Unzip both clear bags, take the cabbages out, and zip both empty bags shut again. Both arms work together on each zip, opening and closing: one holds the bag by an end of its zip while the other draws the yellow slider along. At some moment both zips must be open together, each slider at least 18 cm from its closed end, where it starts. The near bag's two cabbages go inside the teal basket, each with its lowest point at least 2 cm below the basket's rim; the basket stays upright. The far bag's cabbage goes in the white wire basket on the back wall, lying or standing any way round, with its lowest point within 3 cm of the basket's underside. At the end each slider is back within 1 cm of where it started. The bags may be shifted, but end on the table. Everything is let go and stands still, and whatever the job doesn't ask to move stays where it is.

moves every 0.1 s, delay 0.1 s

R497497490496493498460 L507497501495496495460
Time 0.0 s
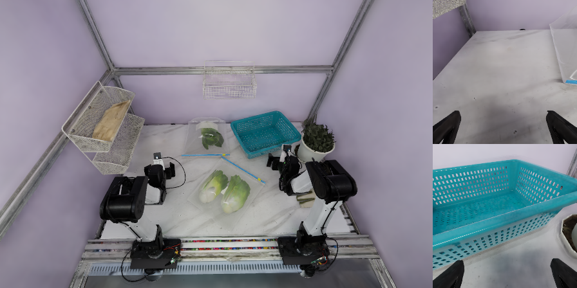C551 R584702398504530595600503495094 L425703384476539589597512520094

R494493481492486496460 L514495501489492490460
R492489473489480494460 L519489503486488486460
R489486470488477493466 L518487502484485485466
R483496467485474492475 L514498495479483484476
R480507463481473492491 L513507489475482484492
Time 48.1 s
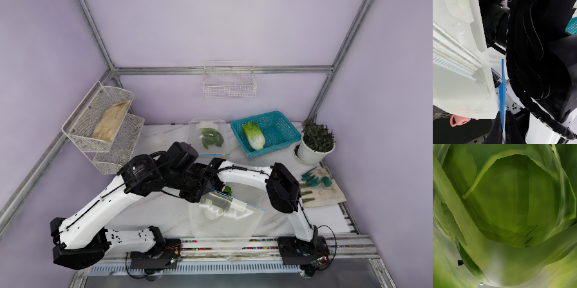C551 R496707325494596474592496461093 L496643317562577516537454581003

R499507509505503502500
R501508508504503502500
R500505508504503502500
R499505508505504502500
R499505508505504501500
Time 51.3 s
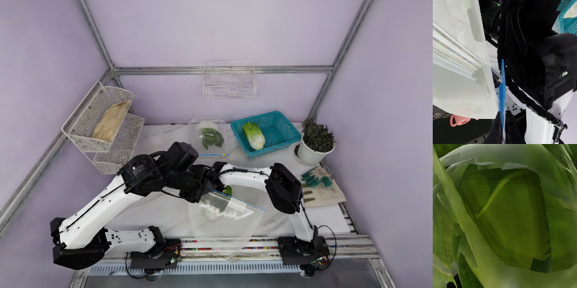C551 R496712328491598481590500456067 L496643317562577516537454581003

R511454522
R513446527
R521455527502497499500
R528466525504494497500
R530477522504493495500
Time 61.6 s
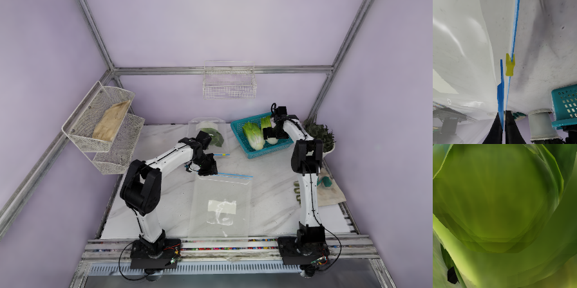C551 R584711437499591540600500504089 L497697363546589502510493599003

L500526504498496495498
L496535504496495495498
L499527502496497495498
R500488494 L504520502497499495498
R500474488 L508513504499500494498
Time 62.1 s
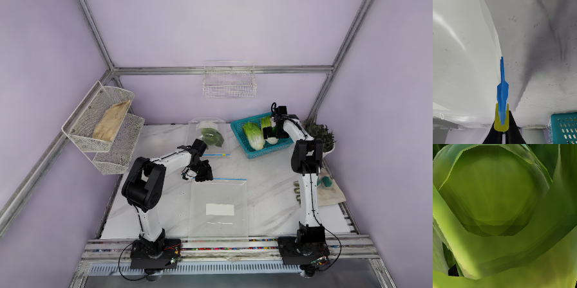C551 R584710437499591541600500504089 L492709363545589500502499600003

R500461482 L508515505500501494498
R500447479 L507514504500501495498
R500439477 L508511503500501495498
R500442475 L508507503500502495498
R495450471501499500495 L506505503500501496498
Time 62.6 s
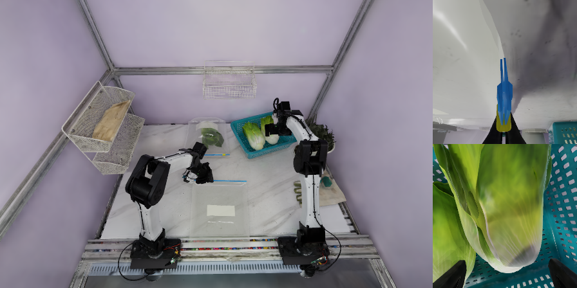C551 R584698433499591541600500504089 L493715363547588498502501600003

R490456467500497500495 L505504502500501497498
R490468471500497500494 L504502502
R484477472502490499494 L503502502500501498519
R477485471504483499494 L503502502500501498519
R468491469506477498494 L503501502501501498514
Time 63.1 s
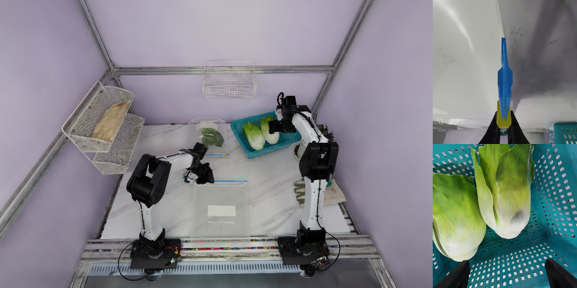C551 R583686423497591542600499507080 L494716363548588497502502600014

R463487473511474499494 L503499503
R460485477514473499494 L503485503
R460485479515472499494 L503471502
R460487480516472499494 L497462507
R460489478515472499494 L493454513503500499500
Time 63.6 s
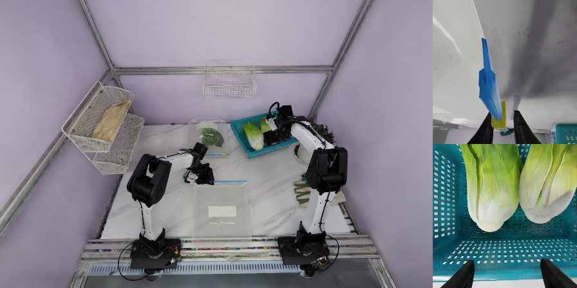C551 R571687410486589544593496536070 L494715362548588495503504600021

R462490479514474500494 L482459523504500501500
R465489481513476500494 L472468528504499503500
R470489484512480500494 L469478526503500504500
R471490483511481500494 L466488525501500506500
R471492482511481500494 L465496525500501508500
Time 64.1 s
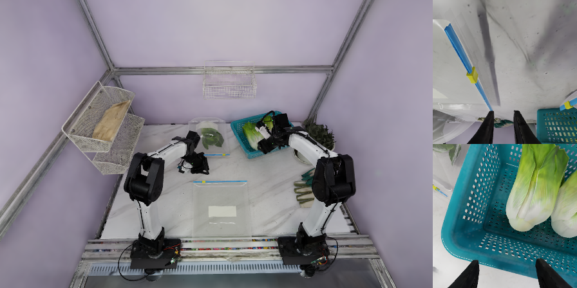C551 R559687402474584548580490560059 L487704372547588498501502600021

R472493481510481500494 L465496526500501508500
R471494481510480500494 L463495528502501508500
R471494481510480501494 L462493528502501508500
R471495481509481501494 L463493527502501508500
R471497481509481501494 L463494527501501508500
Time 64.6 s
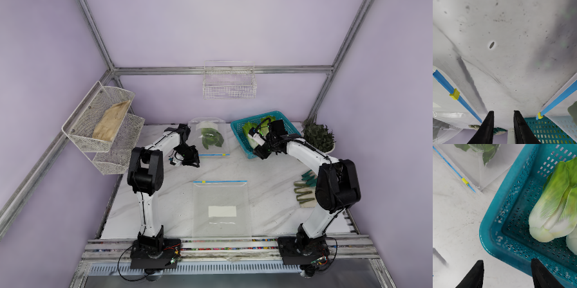C551 R550688395465580548565484574049 L474704383541591498500502600021

R470498481510480501494 L462495527501501509500
R470500481510481501494 L463495526500501509500
R469502480510480500494 L461495525500501509500
R469502482509481501494 L463494523500501508500
R471501484509483501494 L466494519500501508500
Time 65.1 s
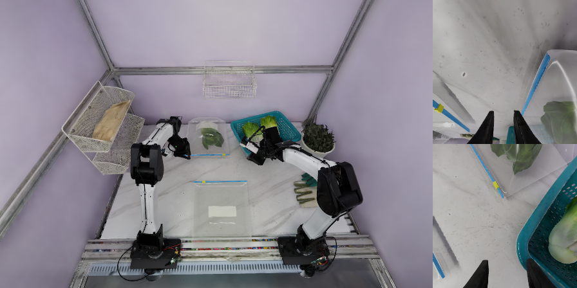C551 R540691388456578545547478585039 L461704396535594499499501600021

R476499487508486502494 L472495513499501507500
R479500488507487502494 L479496509499501506500
R480501489506488502494 L483498507499501505500
R481502489506489501494 L486498506499500504500
R483504489505490501494 L487498506500500504500
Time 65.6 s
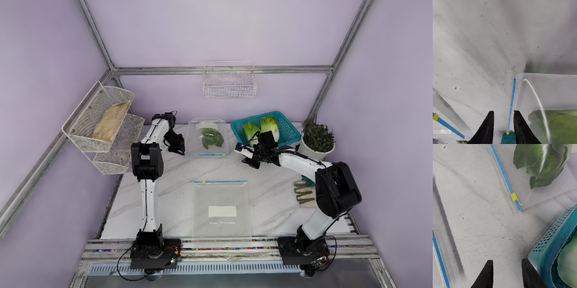C551 R533693385449575543534472590028 L453704402531595499500502600021

R486505489503492501494 L487497506500500503500
R487505490502492501495 L488496506501500503500
R488506490502493501500 L488496506501500503500
R487508490502492501500 L489497505501500503500
R488510490501493500500 L489497505501500503500
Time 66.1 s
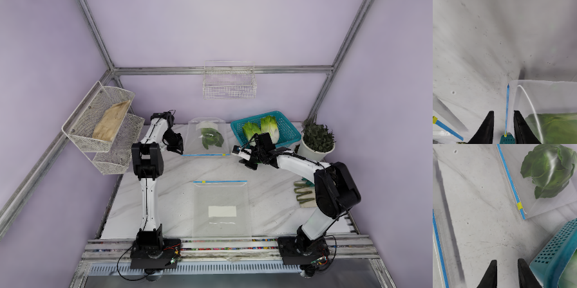C551 R529693384446573542528468591021 L451705403530595498500502600021

R491509491500494500500 L491497504501499503500
R493507492500496501500 L492496503501499503500
R495506492500497501500 L493495503501499503500
R495506492499497501500 L493495503501499503500
R496506492499497501500 L493495503501499503500
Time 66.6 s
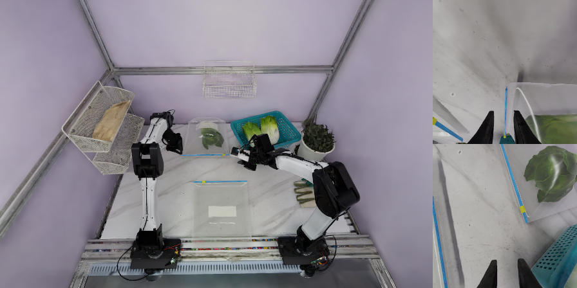C551 R527694383445572542525466591021 L450705404530595498500502600021

R495505492499497501500 L494496502
R496505493 L496499500
R497502495 L498500500
R499500498
hold
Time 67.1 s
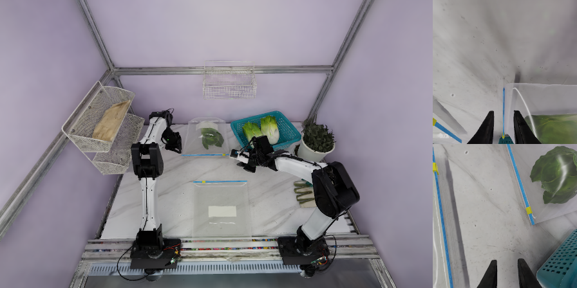C551 R526696381444573540523468592021 L448704405528596499500501600021

hold
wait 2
R495503498501497499500 L504506501500500493500
R490506495502494499500 L506512501500500487500
R485510493503492499500 L508519501501500481500
R483514492503491499500 L511524500500500478500
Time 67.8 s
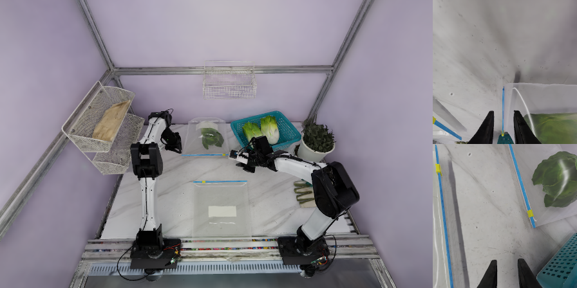C551 R524696380442572539520466592021 L448705405533595499499502600021

R483516493503491499500 L511521501501501483496
R483514494503491499500 L511516504503502488500
R484512495503491499500 L510511504504502493500
R486510496503492499500 L509510503503502495500
R489510497503493499500 L507509502502501496500
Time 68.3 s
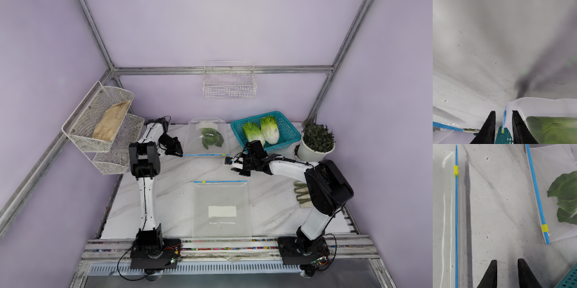C551 R518700377439571534508462592021 L449713404546589498498503600018

R493507498502495500500 L506506501502501497500
R494508498501496500500 L506506499501501497500
R493508498501496499500 L505506498500501497500
R492509497501496499500 L505504499500501497500
R491510496500495499500 L505504499
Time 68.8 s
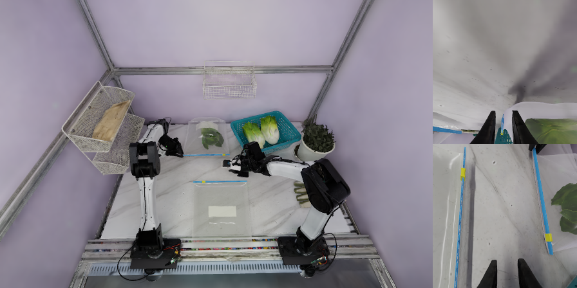C551 R515702376437570533502459591021 L450714405546589499498502600018

R493508497500496499500 L505504499
R496507498 L505504499
R497504500 L505503499
R498503500 L505502499
R498503500 L504502498
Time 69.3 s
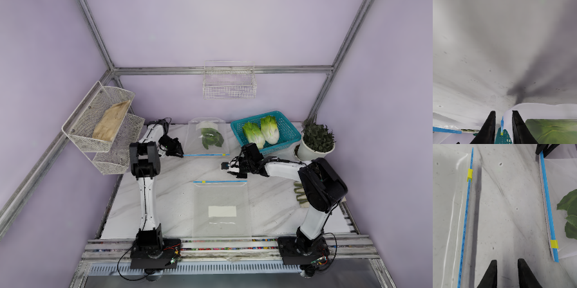C551 R513703375436570531499459591021 L450715405547588499498502600018

R498503500 L504502498
R499503500 L503501499
hold
hold
R499499502
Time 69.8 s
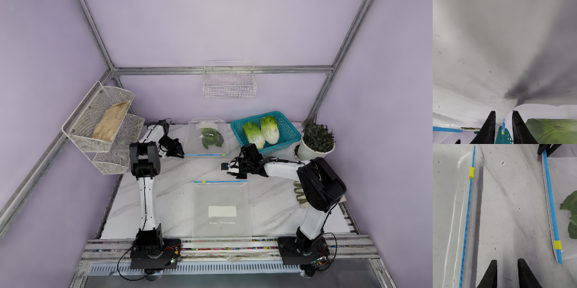C551 R513705374436571530498460591021 L451716405549587499499502600018

R499498502
R499498502
R499497502
R499497502
R500498501
hold
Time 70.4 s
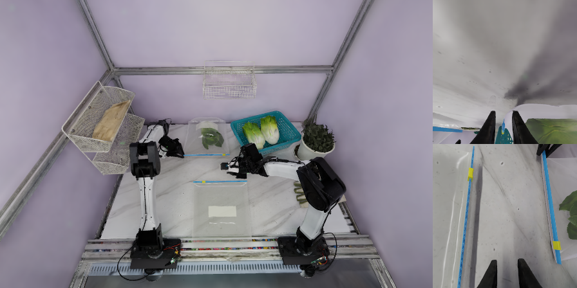C551 R513704375436571530498459591021 L451716405549587499499502600018

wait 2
L498500500
L496501500
L497501500
L498501500
L498501500500500500483
L498501500500500500483
L498501500
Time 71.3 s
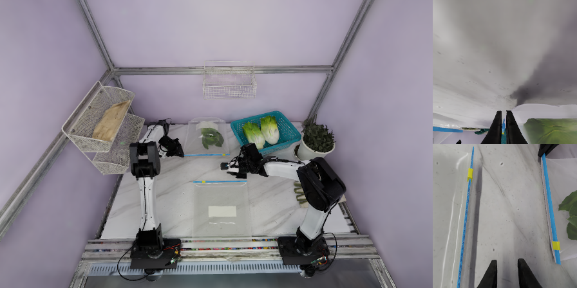C551 R513704375436571530498459591021 L451716405549587499499502600003

L498500500
L498501500
L498500500
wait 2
L499501495
L499501490
L499501478
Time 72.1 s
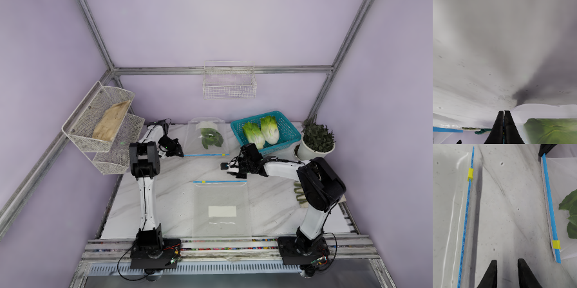C551 R513704375436571530498459591021 L450716404549587500499501600001

L499500468
L498501459499501503500
L496501457500501504500
L495501468500501504500
L495501471500500504500
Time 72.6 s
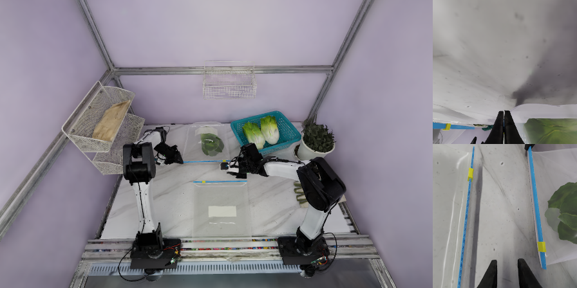C551 R513704375436571530498459591021 L451716391552586499500501600001

L495501474500500504500
L495501470500500504500
L495501477499500504500
L494501482500500504500
L495501484500500504500
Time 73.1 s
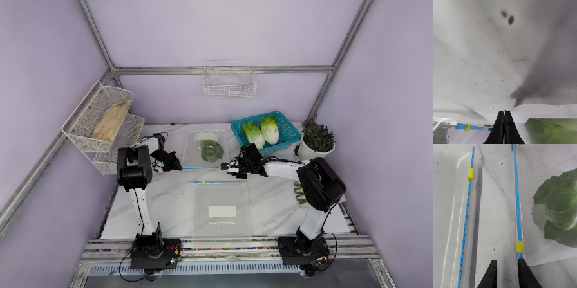C551 R513704375436571530498459591021 L451716382552586499500501600001

L495500483500500504500
L495501484499500504500
L495501486500501504500
L495500488500501504500
L495500487499501504500
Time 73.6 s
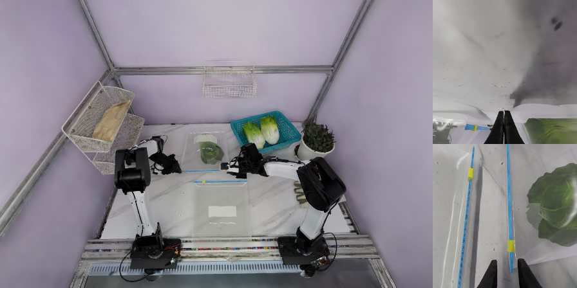C551 R513704375436571530498459591021 L450716377552586500499501600001

L495500487499500504500
L495500487499500504500
L495500489499500504500
L496500493500500504500
L496500495500501504500
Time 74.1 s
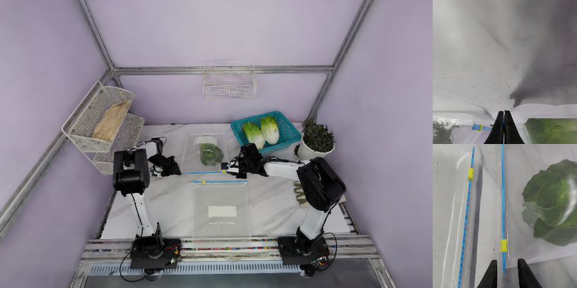C551 R513704375436571530498459591021 L450716375552586500499501600001

L496500495500501504500
L496500496499500503500
L496500496499500503500
L497500497
L498500498
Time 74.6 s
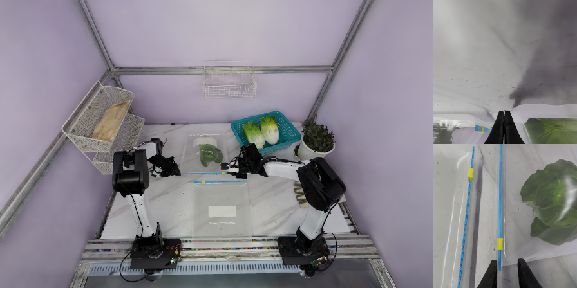C551 R513704375436571530498459591021 L449716374550587499500501600001

hold
hold
hold
R493509501500500500504
R485518502
R481524502
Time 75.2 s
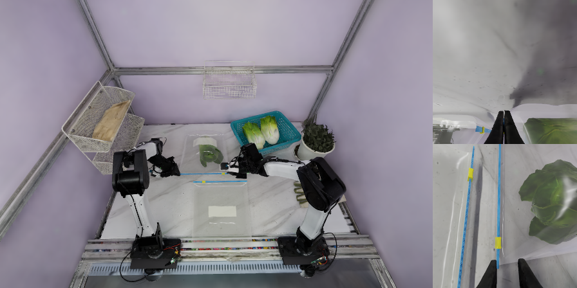C551 R512704375436571530498459591023 L449716374549587499500501600001

R480528503
R485521505
R489513508502504501500
R492506509503504501500
R494505508502504500500
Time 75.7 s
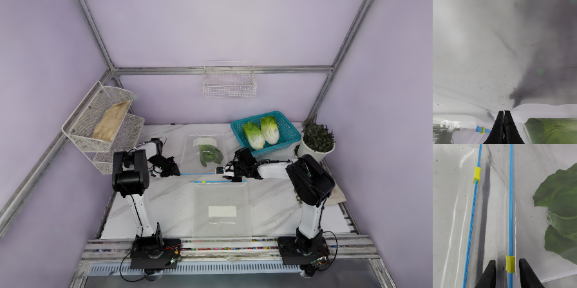C551 R507712374435571528496460592024 L449716374549587499500501600001

R497506506501503499500
R498507505
R498507504500502499495
R498507504500502499495
R498506503500502499494
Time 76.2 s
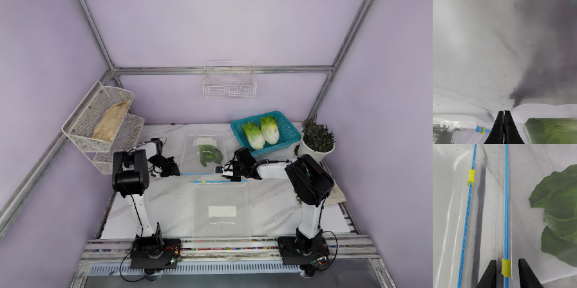C551 R507712375436571530497459591021 L449716374549587499500501600001

R499503502501502500494
R499500502501501500494
R500500501501500500494
R500501501500500500495
R501500501500500500495
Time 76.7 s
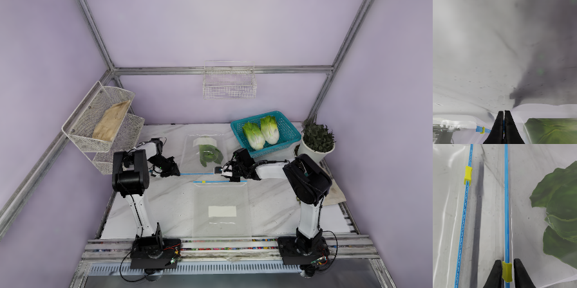C551 R506713375436571530498459591012 L449716373549587499500501600001

R501500501500500500495
R501500501500500500495
R501500501500500500495
R494500501500500500507
R487500501
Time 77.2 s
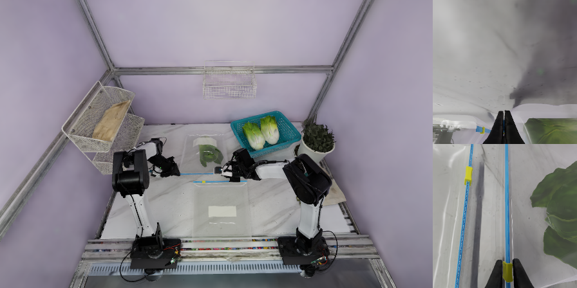C551 R506713375436571530498459591010 L449716373549587499500501600001

R474499501
R464499501
R458498501
R456498501
R466498501
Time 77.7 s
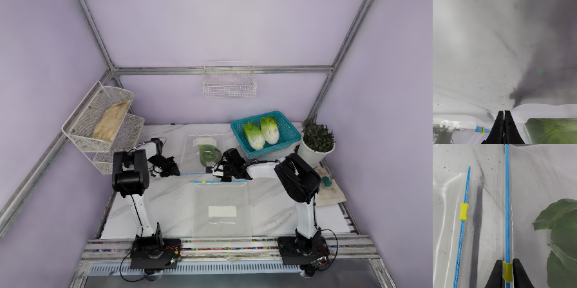C551 R493713375436571529498460592010 L449716374549587499500501600001

R466498501
R464498501
R467498501
R465498501
R467497501
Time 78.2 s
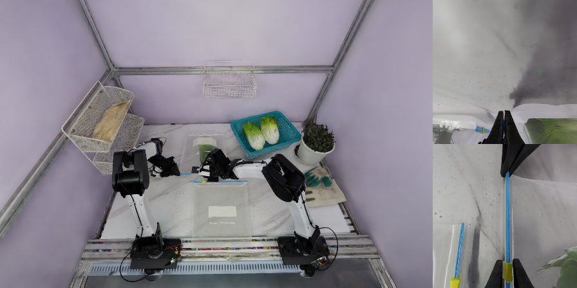C551 R478713375436571529497460592010 L449716374549587499500501600001

R469497501
R473497501
R478497501
R481497501
R484497501
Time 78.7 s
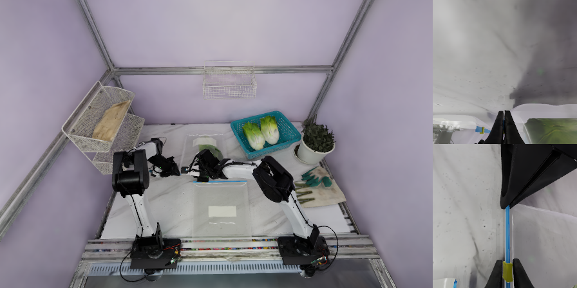C551 R466713375436571529497460592010 L449716374549587499500501600001

R489497502
R491497502
R492497502
R491497502
R490497502
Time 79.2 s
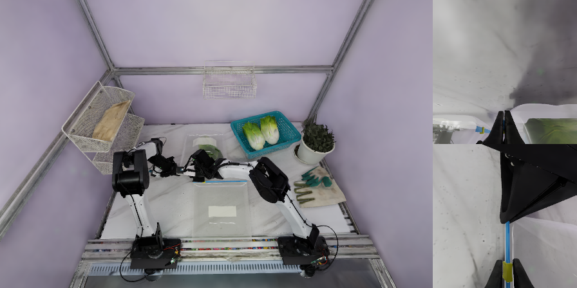C551 R461713375436571529497461592010 L449716374549587499500501600001

R490497502
R493497502
R496497502
R498497502
R498497502
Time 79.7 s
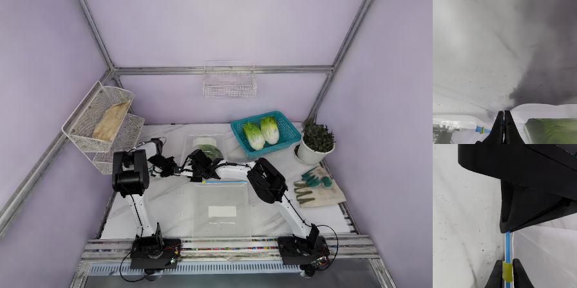C551 R459713375436571529497461592010 L449716374549587499500501600001

R498497502
R498497502
R499497502
R499497502
R499497502
R499497502
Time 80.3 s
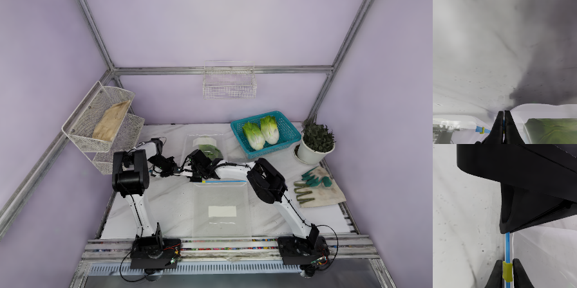C551 R459713375437572529498460592010 L449716374549587499500501600001

R499497502
R499497502
R499498502
R499497502
R499497502501500501516
R499498502501500501516
R500499500501500501510
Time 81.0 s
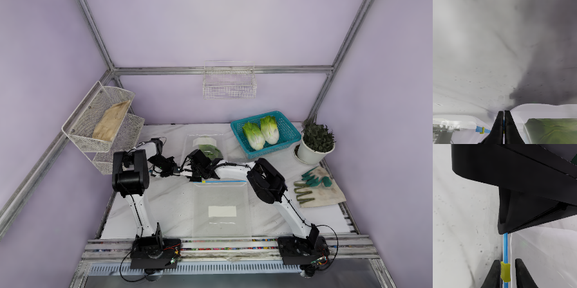C551 R458712375437571530498459591020 L449716374549587499500501600001

R502503499
R503504497
R503505497
R503505497
R503505497
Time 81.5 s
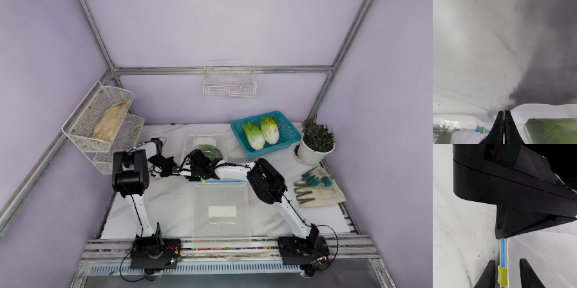C551 R457711375436570531498458591025 L449716374549587499500501600001

R512494495 L501500500500500500514
R521483494 L501500500500500500514
R530471493 L500500501501500500510
R532455495501499501500 L501500508504500499500
R535453494503497501500 L501493511506500500500
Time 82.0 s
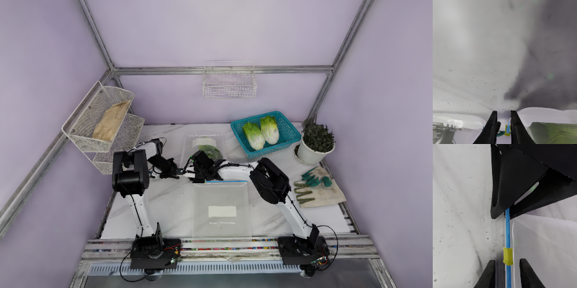C551 R464711374438572531498459591025 L448716371547588495500506600014

R537460489504494499500 L501486512507500502500
R538472484503493497500 L500480512507500503500
R539479482502492496500 L500475512507500504500
R539480482502491496500 L502469512508500504500
R539478482502491497500 L503468513509500504500
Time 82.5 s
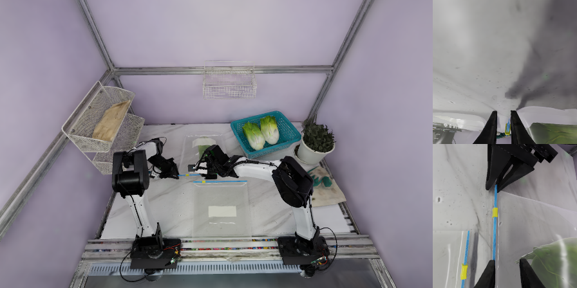C551 R479699372439571534494453588025 L448715370545589494499507600014

R539476482503490497500 L507471512509500506507
R539477481503490497500 L511474512509499507507
R537479481502490497500 L514477512509499507500
R533483481505487494540 L523482513510499509500
R529486482507484492540 L531486512511498512500
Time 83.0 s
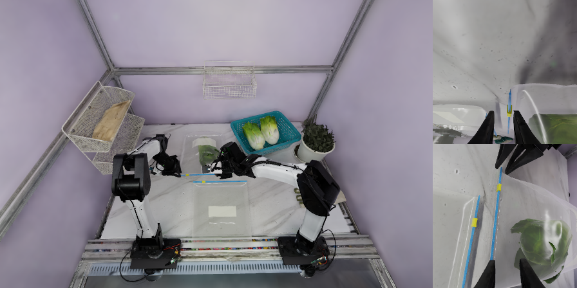C551 R495691369439571536486446583034 L452709370538592496501504600021

R525490482509481489540 L539491513512498513500
R522493483509481489530 L538493512512497512500
R516495484507484491520 L525493515511495509500
R517496484507484490506 L510492517510494505500
R518495484509482490500 L501490517509495502500
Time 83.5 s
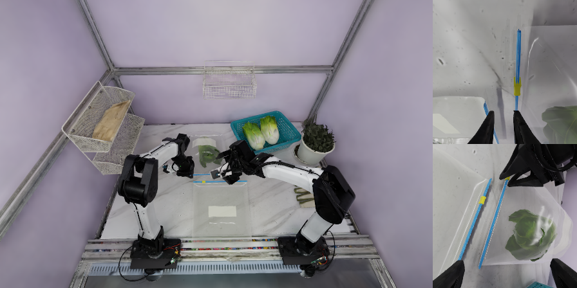C551 R503687366441572536467438571093 L467709368524597498504501600021

R515495486506486492500 L499490517509496501500
R515495487506486492500 L501489516509498499500
R514495487506487492500 L502489515508498499500
R515496487506487492500 L503489514508499498500
R512497488504490494500 L502489513507499498500
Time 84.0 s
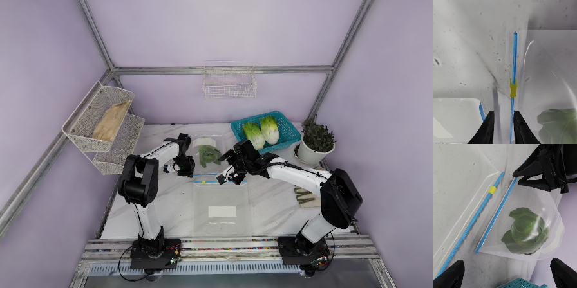C551 R508685365443574536451434557093 L467709370521598501501499600021

R511497489503491494500 L502491510506500498500
R511499489503491494500 L501494507504500499500
R513498489503491494500 L500497504
R514497489504491494500 L500499502
R512497489503492494500
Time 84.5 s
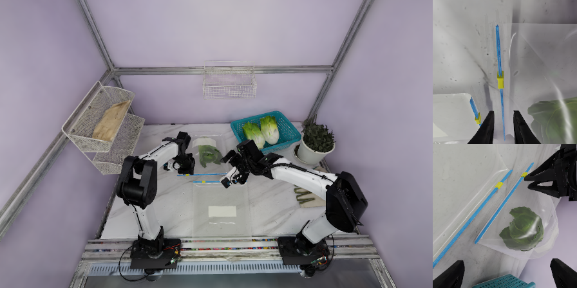C551 R511684363444574537442433545093 L467707372523597507500493600021

R509499490501494495500
R507500491499496497500
R506501491498497498500
R506501492497498498500
R505500491497499498500
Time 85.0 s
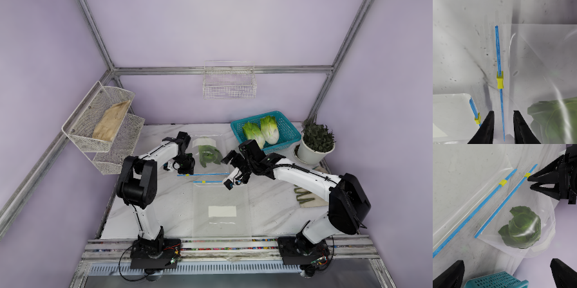C551 R513683363444574537437433539093 L467707372523597507500493600021

R505500492497499499500
R503499493
R502499495
R500501496
R500501497
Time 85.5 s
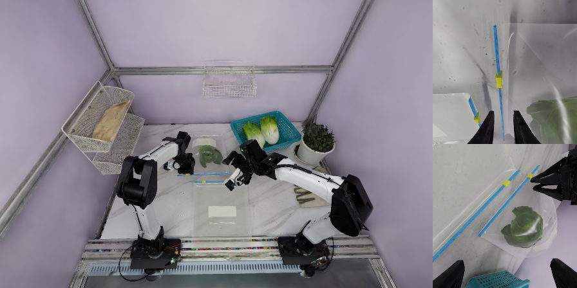C551 R514683361445575536436434540093 L467707373523597507500492600021

hold
hold
hold
hold
hold
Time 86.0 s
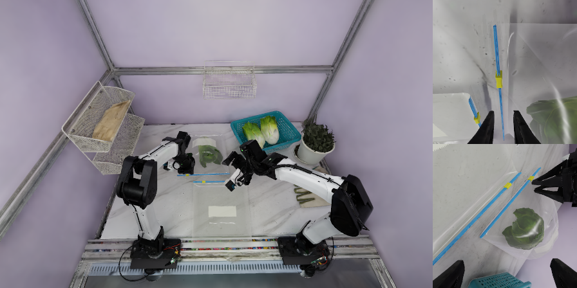C551 R514683361445576535436435540093 L467707373523597507500492600021

L499500497499498500500
L497500495499497500500
L503510495499497499500
L510519496
L512526496499498498500
L512529498
L510528498
